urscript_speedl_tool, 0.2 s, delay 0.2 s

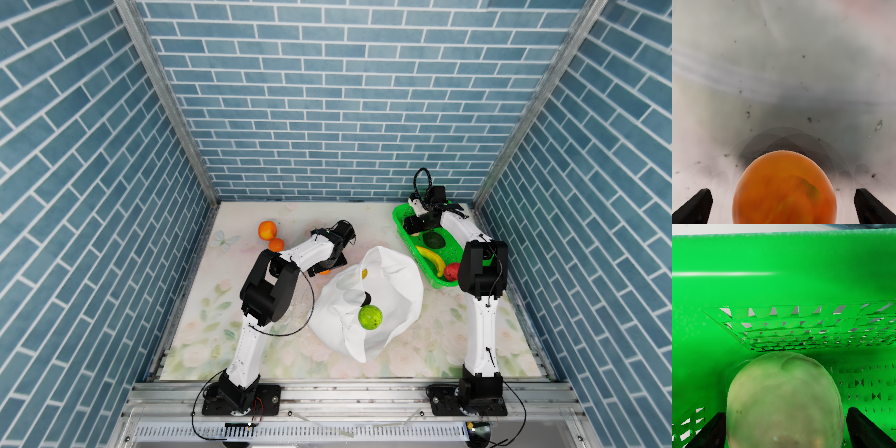R 329 843 699, -17 86 48, 94 0 33, 76. L -26 864 520, -15 95 29, 91 2 41, 92. Camera 889, 2 77 64, 100 -2 0

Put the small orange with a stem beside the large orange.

speedl(in_tool([0.044, -0.012, -0.172, -0.01, -0.01, 0.01]), a=5) # right
rq_move(50) # right
speedl(in_tool([-0.001, -0.004, 0.005, 0.03, 0.03, 0.01]), a=5) # left
rq_move(169) # left
